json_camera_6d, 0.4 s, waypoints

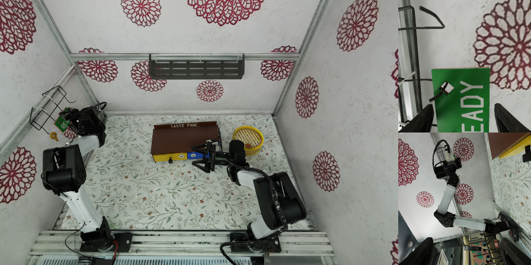R -18 102 794, -99 -7 12, 1 82 58, 78. L -626 -59 877, -95 -22 21, 1 67 74, 74. Camera 894, -1 -64 -77
{"right": {"position": [-0.018, 0.102, 0.794], "rotation": [0.145, -0.571, 0.808, 0.011, 0.818, 0.575], "gripper": 0.078}, "left": {"position": [-0.626, -0.059, 0.877], "rotation": [0.299, -0.712, 0.635, 0.010, 0.668, 0.744], "gripper": 0.074}}

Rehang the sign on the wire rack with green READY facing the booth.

{"right": {"position": [-0.018, 0.102, 0.794], "rotation": [0.145, -0.569, 0.809, 0.011, 0.819, 0.574], "gripper": 0.079}, "left": {"position": [-0.611, -0.056, 0.871], "rotation": [0.297, -0.713, 0.635, 0.008, 0.667, 0.745], "gripper": 0.075}}
